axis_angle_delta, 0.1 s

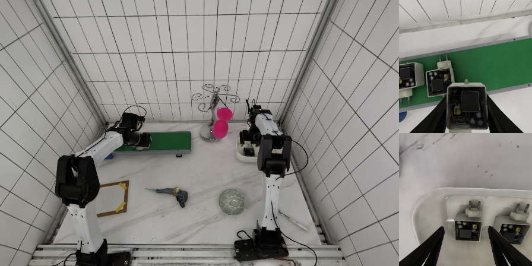R 477 -378 61, 13 1 -99, -14 -99 -3, 76. L 511 182 117, 52 -15 -84, -23 -97 3, 59. Camera -135 -68 860, 67 -4 -74, -9 -100 -2

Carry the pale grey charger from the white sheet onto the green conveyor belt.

right position: -0.6 0.0 -0.3; rotation: -0.40 0.89 -0.23 2.1; gripper: 7.6
left position: 5.6 -2.4 1.0; rotation: 0.07 -0.12 0.99 9.0; gripper: 4.5
